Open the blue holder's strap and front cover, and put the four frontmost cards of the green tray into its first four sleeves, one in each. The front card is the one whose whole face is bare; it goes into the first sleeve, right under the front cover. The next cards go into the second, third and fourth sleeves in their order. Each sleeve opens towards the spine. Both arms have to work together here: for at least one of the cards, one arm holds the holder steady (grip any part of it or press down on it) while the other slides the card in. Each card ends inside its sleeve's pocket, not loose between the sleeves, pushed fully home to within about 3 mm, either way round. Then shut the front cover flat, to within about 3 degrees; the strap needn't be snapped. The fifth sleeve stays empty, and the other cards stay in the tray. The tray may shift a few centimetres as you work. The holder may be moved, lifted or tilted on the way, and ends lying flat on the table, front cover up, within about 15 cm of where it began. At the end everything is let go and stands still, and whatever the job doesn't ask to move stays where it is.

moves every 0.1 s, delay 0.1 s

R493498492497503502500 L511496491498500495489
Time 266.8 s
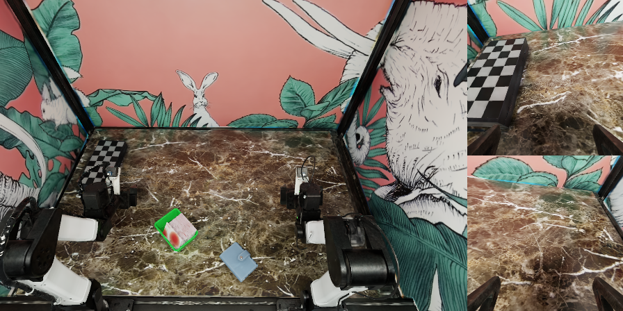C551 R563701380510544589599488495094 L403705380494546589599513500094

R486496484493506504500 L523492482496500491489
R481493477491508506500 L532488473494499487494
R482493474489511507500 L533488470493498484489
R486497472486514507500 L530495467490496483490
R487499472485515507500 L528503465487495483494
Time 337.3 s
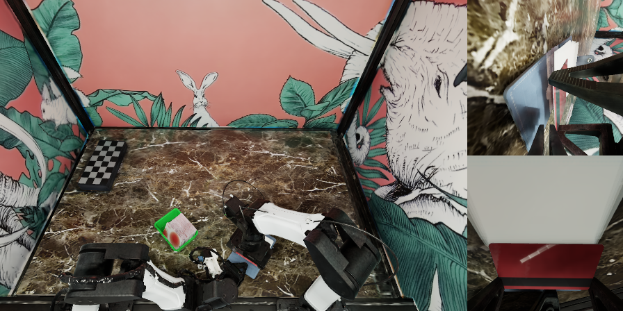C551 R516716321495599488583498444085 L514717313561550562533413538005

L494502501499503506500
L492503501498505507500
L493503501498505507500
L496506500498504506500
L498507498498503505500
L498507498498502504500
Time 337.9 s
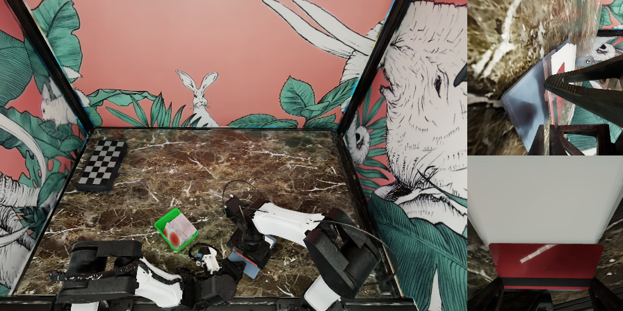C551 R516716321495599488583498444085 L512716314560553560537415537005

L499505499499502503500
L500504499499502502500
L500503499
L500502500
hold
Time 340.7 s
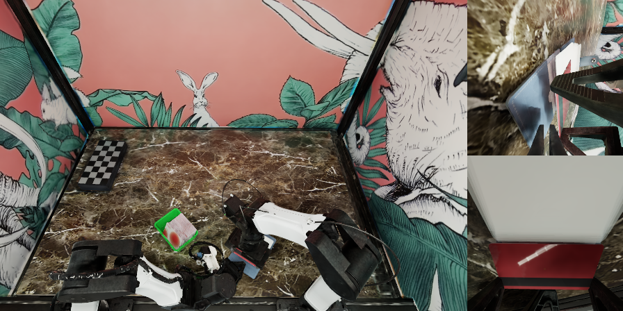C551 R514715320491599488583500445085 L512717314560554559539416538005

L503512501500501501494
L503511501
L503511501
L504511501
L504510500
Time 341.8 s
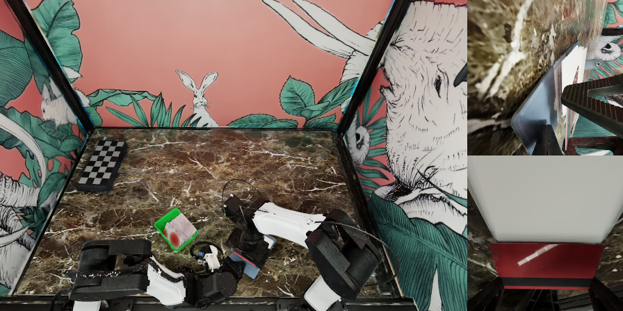C551 R514715320491599488583501445085 L513720315561553559538415537000

L499507498
L498507498499501503500
L497507498499501503500
L497506499499500503500
L497507499499500503500
L497506499499500503500
L497506499499500503500
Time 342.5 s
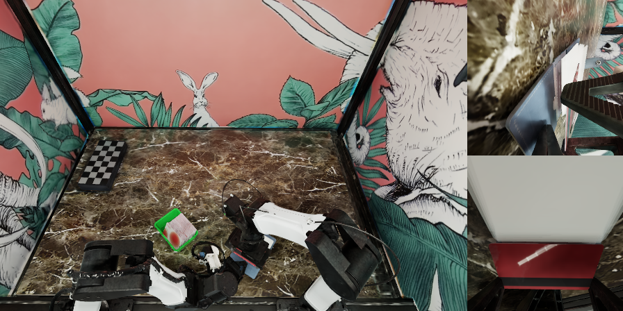C551 R514715320491599488583501445085 L514720315561553559537415537000

L496506499
L496505499
R501501499 L497505499
L496505499
R501502499 L496505499
R501503499 L496505499
R501505499 L497505499
R502506498 L497505499
R503507497 L497504499
R504507496 L497504499
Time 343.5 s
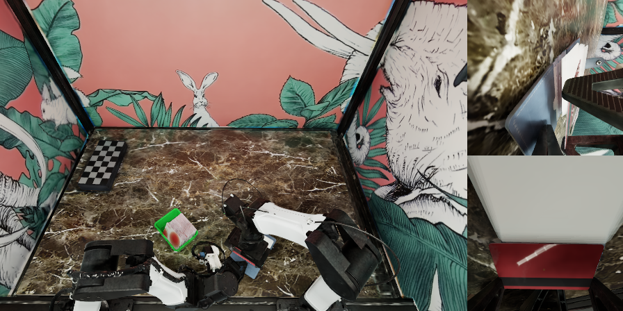C551 R513715321490599489583502445085 L514720315561553559537415537000

R505508496 L497504499
R505508495 L497504499
R505507495 L497505499
R505507495 L497504499
R505507495498500498500 L497504499
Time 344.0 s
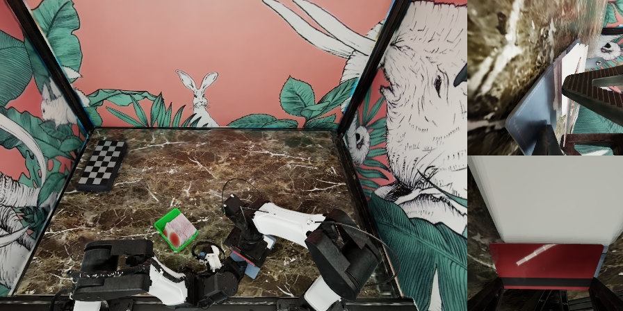C551 R513716321490599490583503445085 L514720315561553559537415537000

R505506495 L497504499
R503504497 L497504499
R501501499 L497505499
L497505499
L497504499
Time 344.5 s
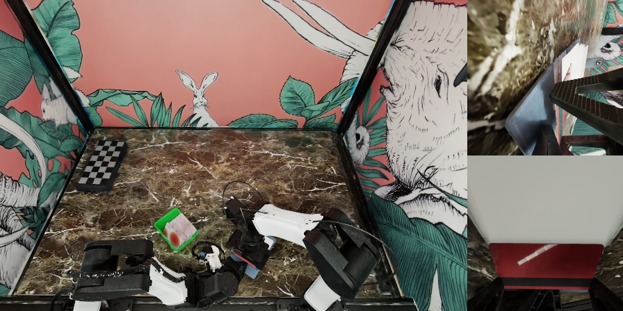C551 R514717320491599488583501445085 L514720315561553559537415537000

L497504499
L497505499
L497504499
L497504499
L497504499
L497505499
L497504499
R500501500 L497504499
L497504499
L497504499
L497504499
L497504499
L497504499
L497504499
L497504499
L497505499
L497505499
L497505499
L497504499
L497504499
L497505499
L497504499
L497504499
L497505499
R500499500 L497505499
L497504499
L497504499
L497504499
L497504499
L497505499
L497504499
L497504499
L497504499
L497504499
L497505499
L497505499
L497504499
L497504499
L497504499
R501499502 L497505499
R503500503 L497504499
R504500505 L497504499
R505500505 L497505499
R506500506 L497505499
R506499505 L497504499
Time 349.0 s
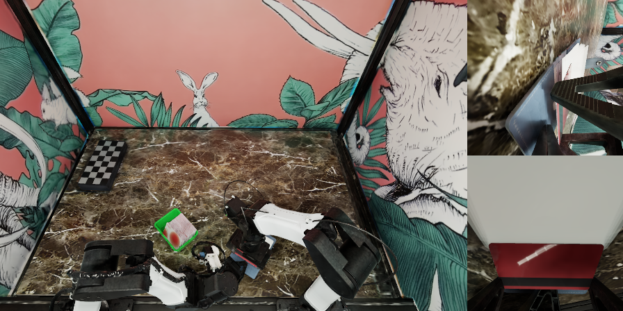C551 R515717321491599488583501445085 L514720315561553559537415537000

R504500504 L497504499
R503500503 L497505499
R502499502 L497504499
R501500502 L497505499
R501500502 L497504499
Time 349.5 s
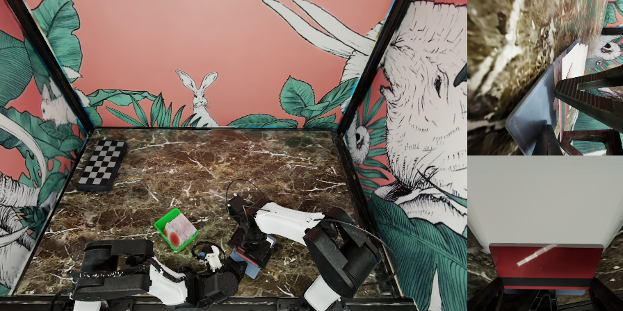C551 R516717321491599487584501445085 L514720315561553559537415537000

R501500502 L497504499
R501500502 L497505499
R501500502 L497504499
L497504499
L497505499
L497504499
L497504499
L497504499
R501499501 L497504499
R501499502 L497504499
R502499502 L497505499
R502499502 L497504499
R502500504502500498500 L497504499
R502501506504501497500 L497504499
R503502508505501496500 L497504499
R503503510506501495500 L497504499
R505503512507501495500 L497504499
R507503514507501495500 L497504499
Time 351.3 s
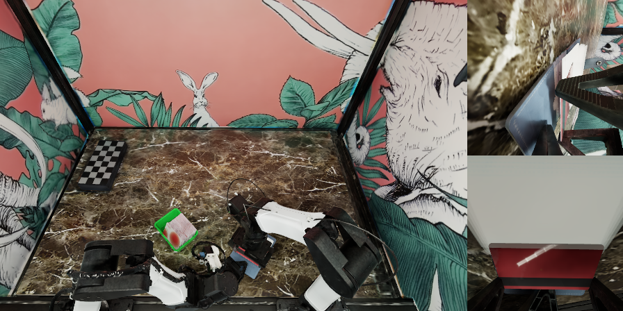C551 R516717322491599487584501445085 L514720315561553559537415538000

R506503514507501495500 L497504499
R507503514506501495500 L496504499
R508503516507501495500 L496504499
R508503516507501495500 L497504499
R510503518508501494500 L496504499
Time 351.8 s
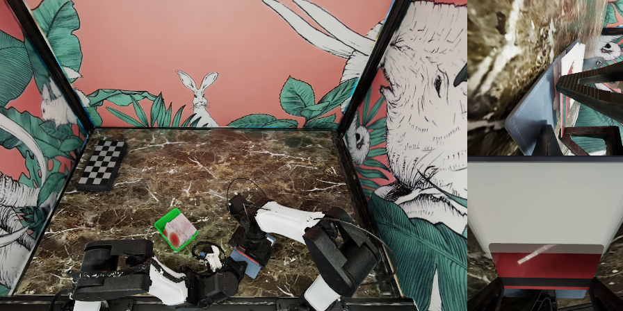C551 R517718323492599489584501445085 L514720316561553559537415538000

R511504519509501494500 L497504499
R510504519509501494500 L497504499
R508503515507501495500 L497504499
R504502508504500497500 L497504500
R503502508504500497500 L497504500
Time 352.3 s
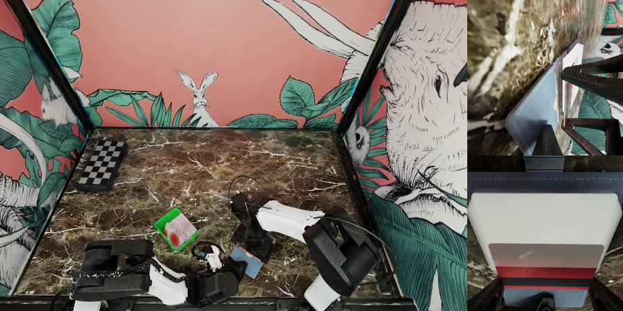C551 R519718326495600493583501445085 L514720316561553559537415538000

R503502507504500497500 L497504499
R502502507504501498500 L497504499
R502501506503501498500 L497504499
R500501503 L497504500
L497504500
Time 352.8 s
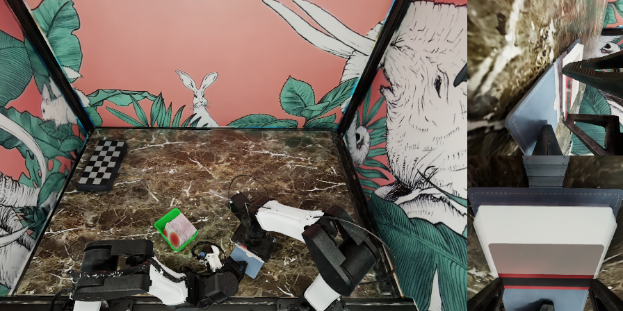C551 R520719328498600497584500445085 L514720316561553559537415537000

L497504499
L497504499
R498500499 L497504499
R498500499 L497504500
L497504499
R498500499 L497504499
L497504499
L497504500
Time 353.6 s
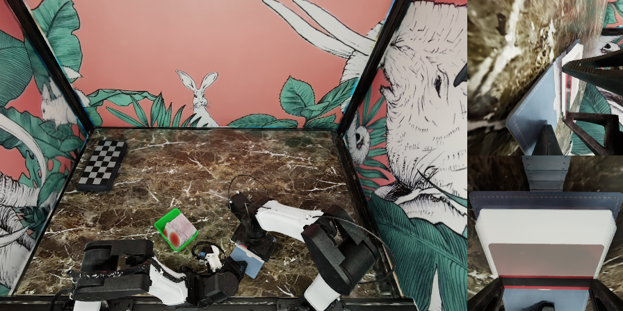C551 R520719328498600497583500445085 L514720316561553559537415537000

R499499499499500501514 L497504500
R499499499499499501509 L497504499
R499499499499499501506 L497504499
L497504499
R499500498 L497504500
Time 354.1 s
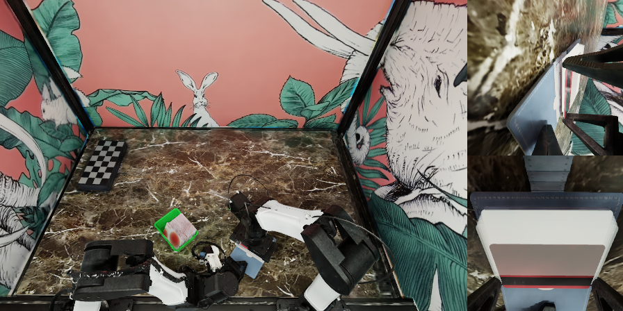C551 R520719328498600497583500444093 L514720316561553559537415537000

R499500498 L497504500
R500494499501500500500 L497504499
R501489500503500500500 L497504499
R504487505509500499500 L497504499
R507486509515500498500 L497504500
R511488512519501496500 L497504500
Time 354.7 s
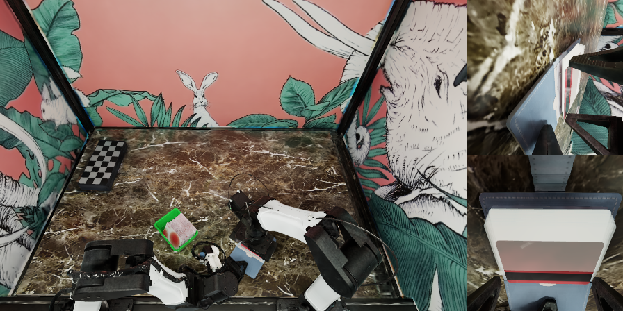C551 R520716330497600503583504444093 L514720316561553559537415537000

R512493511520501495500 L497504499
R511497511518501495500 L497504499
R508498509514479492500 L497504499
R505498507510457488500 L497504500
R502498505507438485467 L497504499
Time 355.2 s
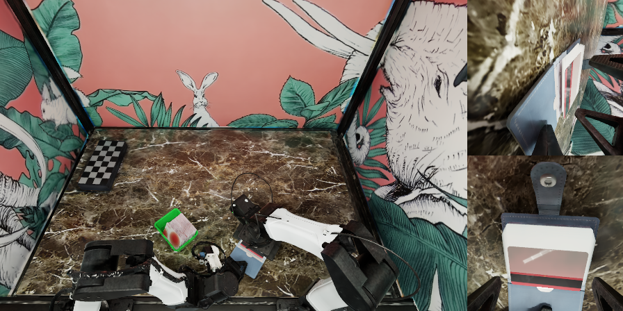C551 R523714332501598518590507457093 L514720316561553559537415537000

R502499502505427483467 L497504499
R502499501504422481482 L497504499
R502500500503419481500 L497504500
R502499500503418481500 L497504500
R501499500503418481500 L497504499
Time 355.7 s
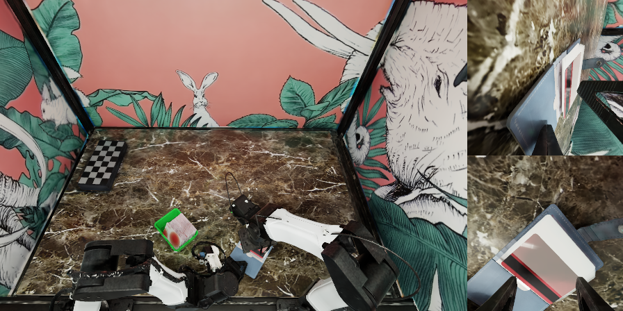C551 R522714333500598520590491543060 L514720316561553559537415537000

R500501498503440486500 L497504499
R498503496503462491500 L497504499
R498504495502479495500 L497504500
R497505494502488498500 L497503500
R497505494502493499500 L497504499
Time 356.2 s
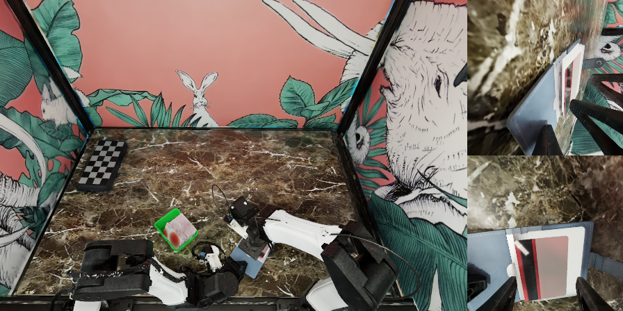C551 R521714332500598520558483580060 L514720316561553559537415537000

R497505494502496499500 L497504499
R498504496502497499500 L497504499
R500503498 L497504500
R501503498 L497504500
R501503497 L497504499
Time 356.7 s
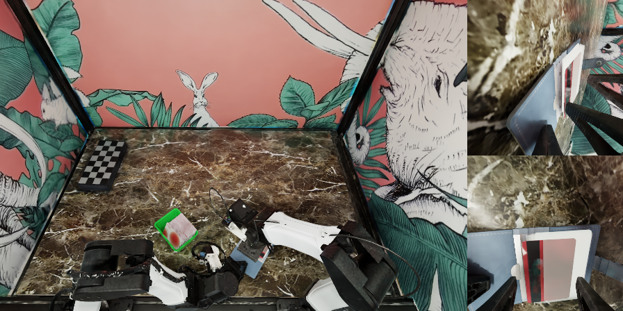C551 R520715331500598520556483581060 L514720316561553559537415537000

R501503497 L497504499
R500502498 L497504499
L497504500
R499499501 L497504499
L497504499
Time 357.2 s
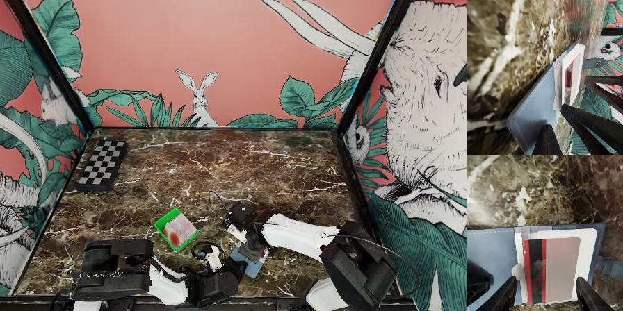C551 R520716330501598521555482582060 L514720316561553559537415537000

L497504499
L497504500
L497504500
L497504500
L497504499
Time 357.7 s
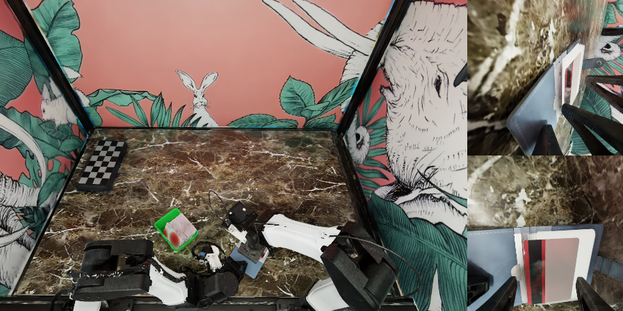C551 R520716330501598522555481582060 L514720316561553559537415537000

L497504499
R501502501 L497504499
R502505503 L497504500
R503506504 L497504499
R503506505 L497504499
R504505507 L497504499
R505504508 L497504500
R506505508 L497504500
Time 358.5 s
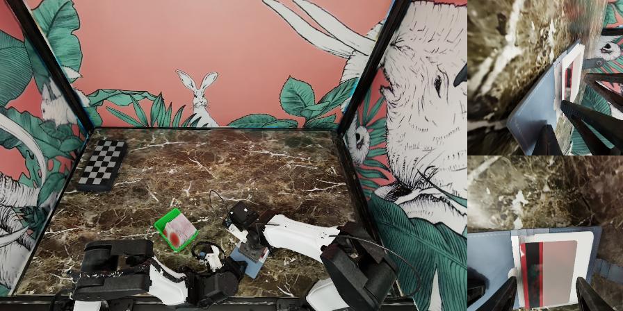C551 R521716332500597523555481582060 L514720316561553559537415537000

R506504508 L497504500
R506504508 L497504499
R506503509 L497504499
R505503509 L497504499
R504503510 L497504500
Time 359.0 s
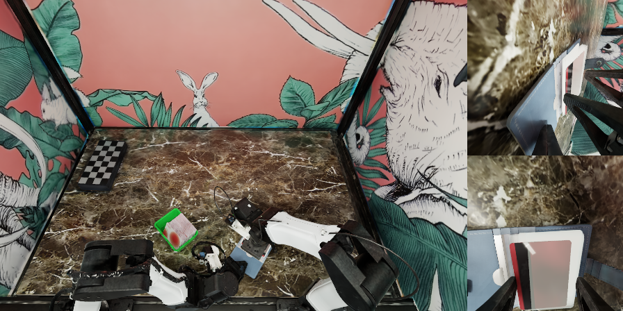C551 R523717334501597523555481581060 L514720316561553559537415537000

R502502508 L497504499
R500502506 L497504499
R499501505 L497504499
R499501505 L497503500
R499501505 L497504500
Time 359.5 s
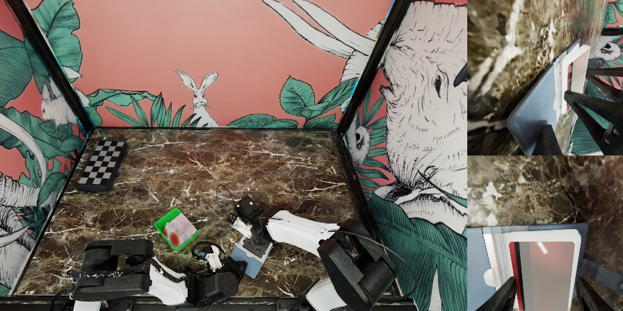C551 R524717335501597522554481582060 L514720316561553559537415537000

R499500505 L497504499
R498500504 L497504499
R498499504 L497504499
R498498503 L497504500
R498498502 L497504500
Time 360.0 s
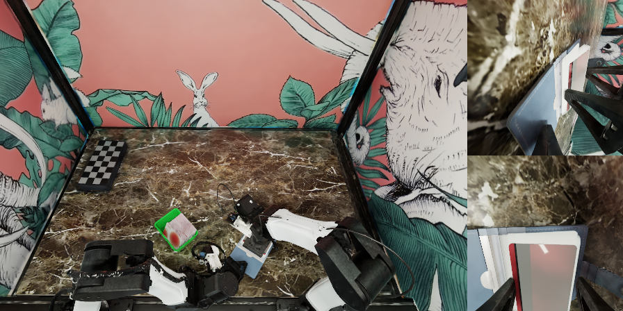C551 R524718335501598521554482582060 L514720316561553559537415537000

R498498502 L497504499
R499498502 L497504499
R499499502 L497504499
L497504500
L497504499
L497503500
R498494498 L497504499
R496489495500501501500 L497504500
R497485495497500503500 L497504499
R498483496494501505500 L497504499
R501486496488500508500 L497504499
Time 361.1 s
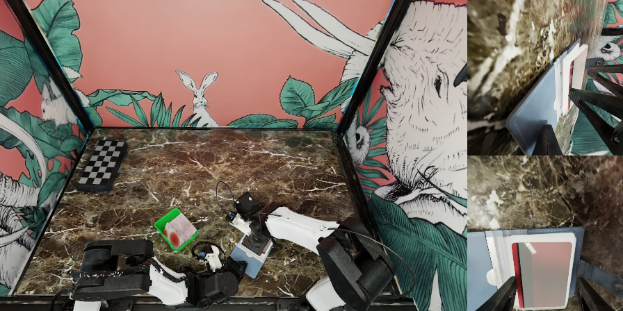C551 R522714337498598521555483582060 L514720316561553559537415537000

R505493492482499510500 L497504500
R506499488477497511500 L497504500
R504503484473495512500 L497504499
R501504482472494514484 L497504499
R500502482472494515484 L497504499
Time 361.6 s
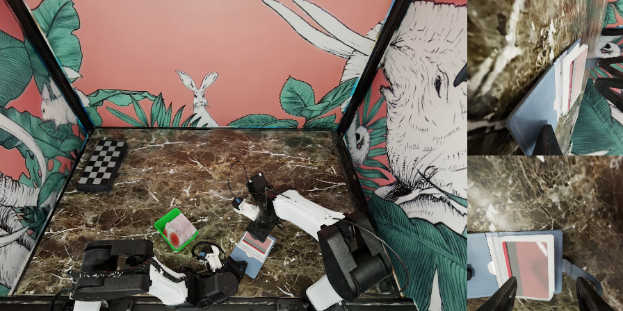C551 R525711342485599504559506581053 L514720316561553559537415537000

R499500480472494516491 L497504500
R498499480472494517500 L497504500
R497499479472495517500 L497504499
R497498478471495518500 L497504499
R497498477471496518500 L497504499
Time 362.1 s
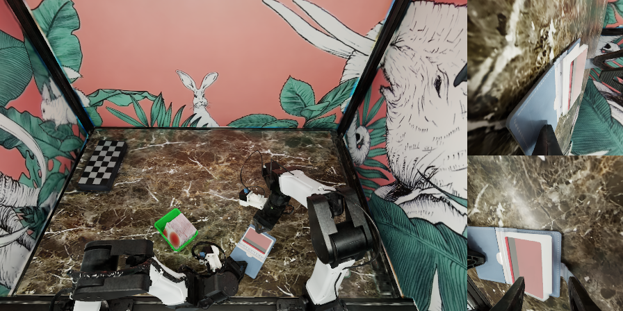C551 R526712344469593478554536577044 L514720316561553559537415537000

R497496477471496518500 L497504500
R496495477471497518500 L497504499
R496493477470497518500 L497504499
R496492477470498519500 L497504499
R497490478469498519500 L497504500
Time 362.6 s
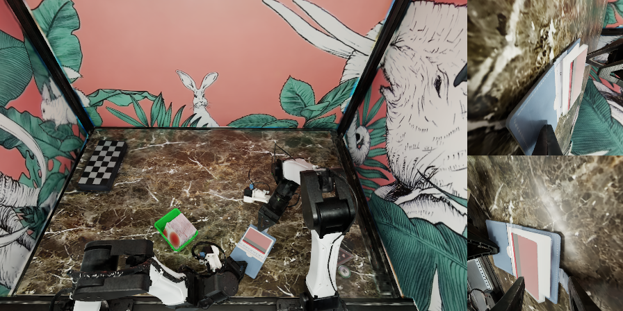C551 R528715346455577456543563565044 L514720316561553559537415537000

R496490476475499515500 L497504500
R494490476481499510500 L497504500
R493489475486499507500 L497504499
R494490477487500505500 L497504499
R494491478487501504500 L497504499
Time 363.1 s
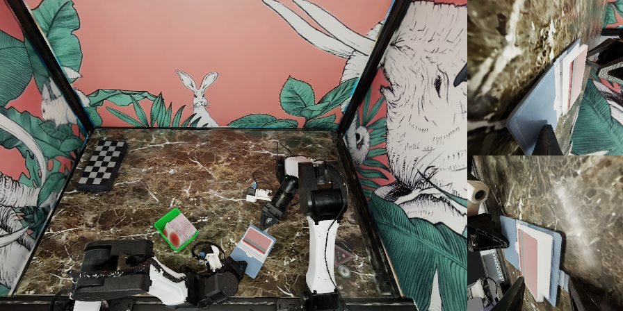C551 R528715345449568447535573559044 L514720316561553559537415537000

R494492479487501503500 L497504499
R494493479487501503500 L497504499
R494492479487501503500 L497504500
R496493481489501503500 L497504500
R497493485491501502500 L497504500
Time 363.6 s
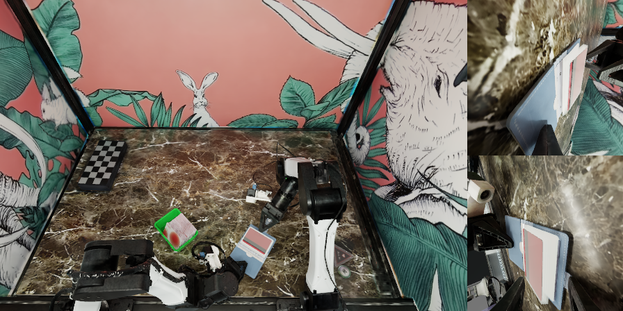C551 R527714343447563444534577554044 L514720316561553559537415537000

R498494490494500501500 L497504499
R499497495497500500500 L497504499
R500499497 L497504499
L497504499
L497504499
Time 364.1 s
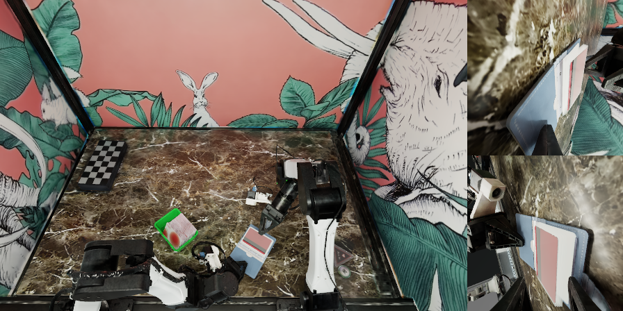C551 R527713340445559441533580549044 L514720316561553559537415537000

L497504499
L497504500
L497504500
L497504500
R500499501 L497504499
R500498501 L497504499
R500498501 L497504499
R501497501 L497504499
R501497501 L497504499
R501496501 L497504500
R501496501 L497504500
R501496501 L497504500
R501496501 L497504499
R501496501 L497504499
R501497501 L497504499
R501497502 L497504499
R501497502 L497504500
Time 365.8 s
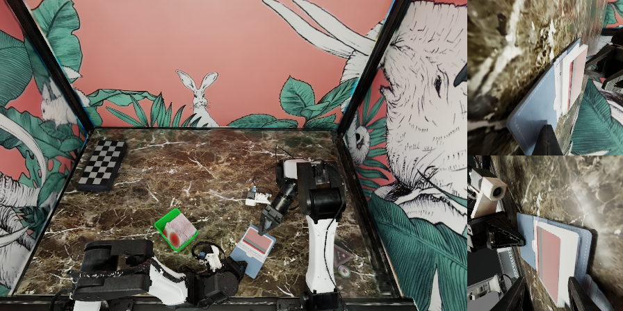C551 R527713340446559440533581549044 L514720316561553559537415537000

R500497502 L497504500
R500498502 L497504499
R500499502 L497504499
L497504499
L497504500
L497504499
L497504499
L497504499
L497504500
R496501500 L497504500
R492501500 L497504499
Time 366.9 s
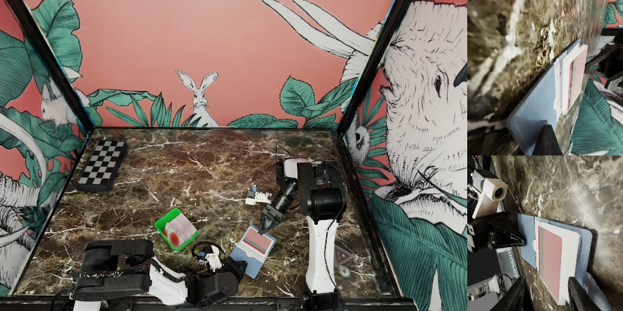C551 R527712340446559441533580550044 L514720316561553559537415537000

R488502500 L497504499
R486502501 L497504499
R488501501 L497504500
R490499501 L497504499
R491497500501502502500 L497504499
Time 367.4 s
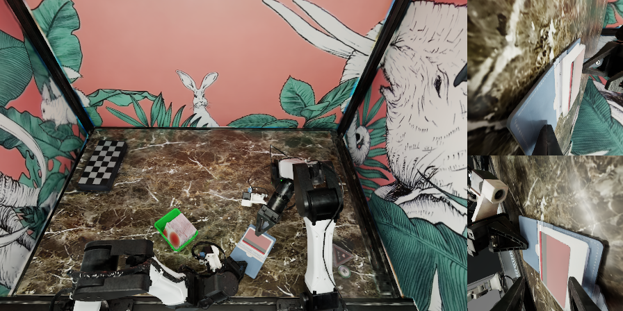C551 R524712339449560439534580549044 L514720316561553559537415537000

R492496499501501503500 L497504499
R491495496501501503500 L497504499
R491494494501502503500 L497504499
R490492492500502503500 L497504500
R490492492500502503500 L497504500
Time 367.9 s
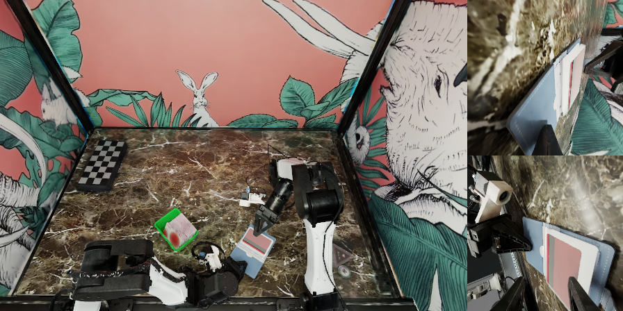C551 R522710338449561439534579551044 L514720316561553559537415537000

R491492493500502503500 L497504500
R491491492499502503500 L497503499
R493493494499502502500 L497504499
R494496495498503502500 L497504499
R495498495498503502500 L498503499
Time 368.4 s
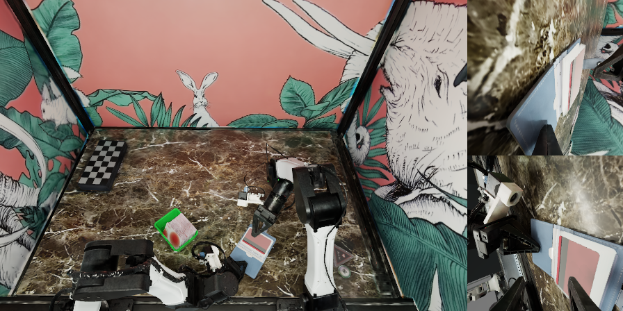C551 R520707336449562440533578553044 L514720316561553559537415537000

R496500495497502502500 L498503499
R496499497498502503500 L497503499
R495499498499502503500 L497504499
R496500497499502502500 L497504500
R497500498 L497503500
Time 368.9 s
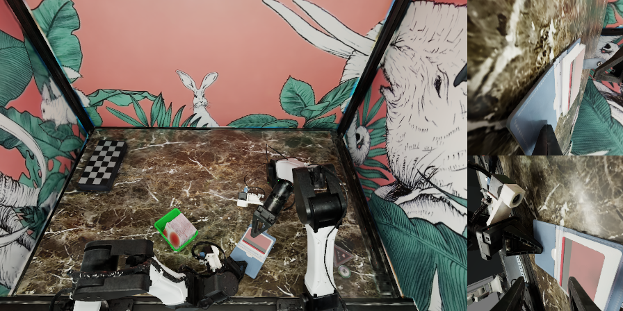C551 R520707335447560440533580550044 L514720316561553559537415537000

L497503499
R499500502 L497504499
R500501502 L498503499
R500501502 L498503500
R500501502 L498503499
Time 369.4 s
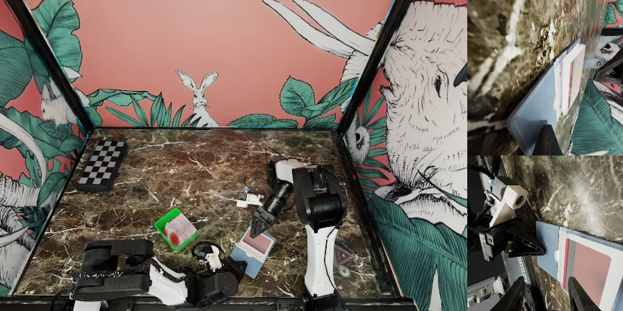C551 R519706335446559440533580550044 L514720316561553559537415537000

L497504499
L497504499
L497504499
R509503504 L498503499
R517505508 L498503499
R517505508 L497504500
R520507509 L497504500
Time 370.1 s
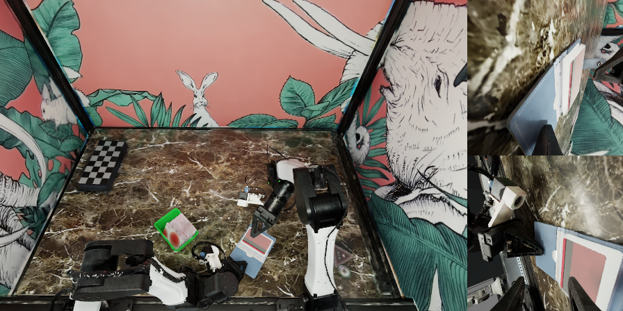C551 R521706337445560443533579551044 L514720316561553559537415537000

R520509505498497499500 L497504499
R520510503496496499500 L497504499
R518511500496497499500 L497504499
R515512499496497499500 L497503500
R511510497496497499500 L498503499
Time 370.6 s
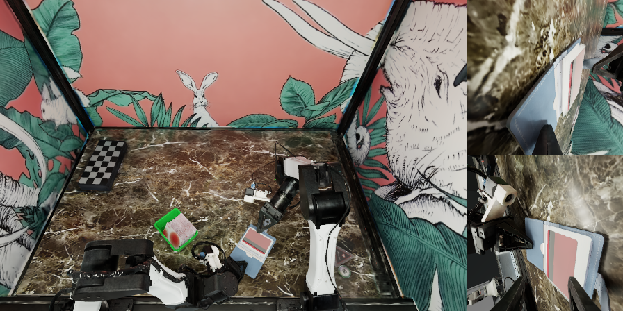C551 R525708340444561444533579552044 L514720316561553559537415537000

R509511496496497499500 L498504499
R508513497496497499500 L497504499
R508514497496497499500 L497504499
R508515498497497498500 L497504499
R507513498498498498500 L497503499
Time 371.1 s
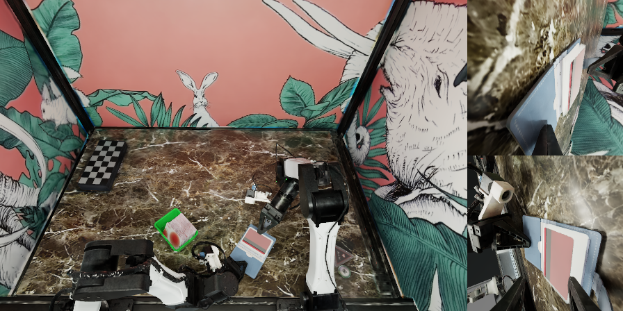C551 R526710340445560442532580551044 L514720316561553559537415537000

R507511499498498499500 L497503500
R507511498498498499500 L498503500
R507511498497498499500 L498503500
R507510498498498499500 L497504499
R507510498497498499500 L497504499
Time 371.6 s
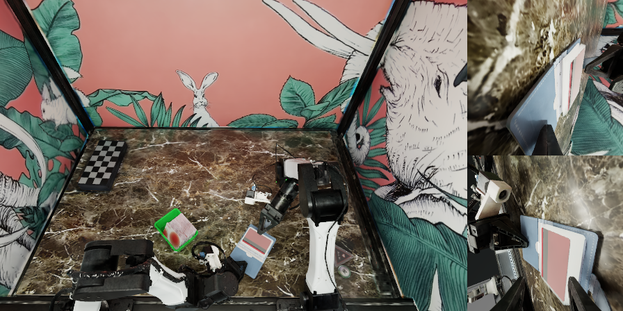C551 R526711340445560442532579551044 L514720316561553559537415537000

R507509498498498499500 L497504499
R507509497498498499500 L498503499
R506508498 L498503499
R505505499 L497504499
R503502499 L497504500
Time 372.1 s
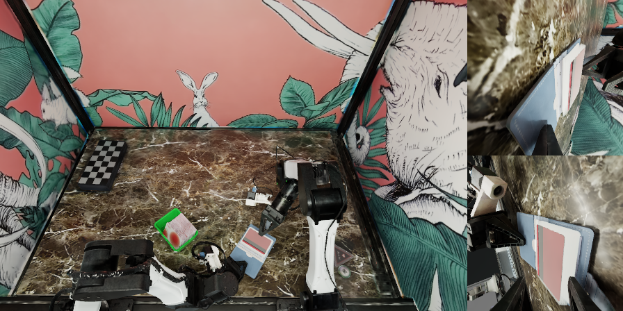C551 R527713339446559440532580550044 L514720316561553559537415537000

L497504500
L497504499
L497504499
L497504499
L498503499
L498503499
R495500500 L497504499
R491500500 L497504500
R488500500 L497504500
R485500500 L498503499
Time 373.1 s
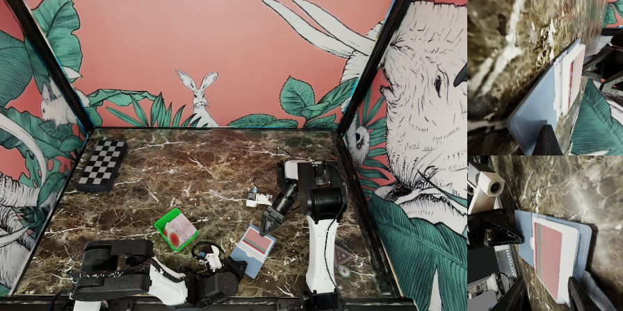C551 R527713339447560440532580551044 L514720316561553559537415537000

R485499498 L498503499
R486497498 L497504499
R489495496 L497504500
R489493495 L497504499
R489491493 L498503499
